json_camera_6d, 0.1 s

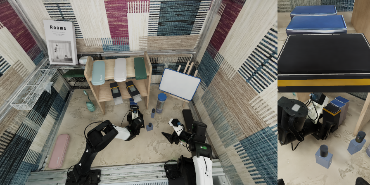R 173 221 715, -71 -18 69, 63 -60 49, 75. L -33 168 964, -7 -56 83, 100 -3 6, 74. Camera 900, 0 -64 -77
{"right": {"position": [0.173, 0.221, 0.715], "rotation": [-0.324, -0.781, -0.534, 0.631, -0.599, 0.493], "gripper": 0.075}, "left": {"position": [-0.033, 0.168, 0.964], "rotation": [0.004, -0.828, -0.560, 0.998, -0.033, 0.057], "gripper": 0.074}}

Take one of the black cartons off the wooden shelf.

{"right": {"position": [0.174, 0.220, 0.715], "rotation": [-0.322, -0.781, -0.536, 0.632, -0.599, 0.492], "gripper": 0.075}, "left": {"position": [-0.034, 0.189, 0.927], "rotation": [0.024, -0.832, -0.555, 0.995, -0.031, 0.090], "gripper": 0.075}}
